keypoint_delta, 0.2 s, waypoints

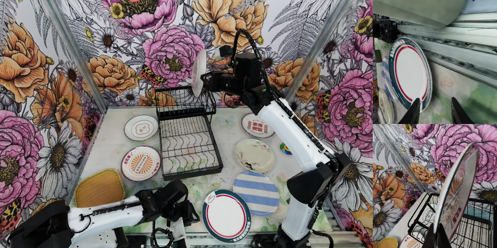R 67 377 549, -66 26 71, 74 38 55, 5. L 27 733 140, 66 73 -14, -75 64 -16, 40. Camera 794, 0 76 65, 100 0 0

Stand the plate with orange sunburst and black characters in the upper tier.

R502491495499483502491479498 L510489504514493517503494512
